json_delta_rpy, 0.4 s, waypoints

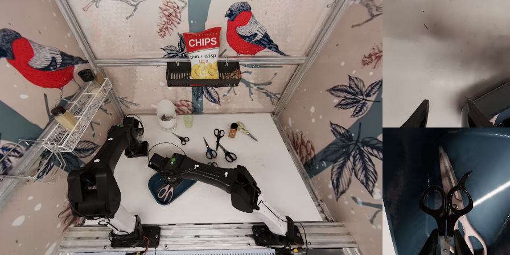R 234 165 62, 22 16 -96, -68 -69 -27, 17. L 337 320 118, 16 -2 -99, 7 -100 3, 43. Camera -51 62 796, 64 0 -77, -1 -100 -1

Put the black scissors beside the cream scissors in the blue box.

{"right": {"position": {"x": 4.9, "y": 4.8, "z": -20.5}, "rotation": {"roll": -0.7, "pitch": -0.6, "yaw": -1.9}, "grip": 0.00}, "left": {"position": {"x": 13.6, "y": 2.8, "z": 5.0}, "rotation": {"roll": 0.7, "pitch": -3.6, "yaw": 0.0}, "grip": 0.51}}
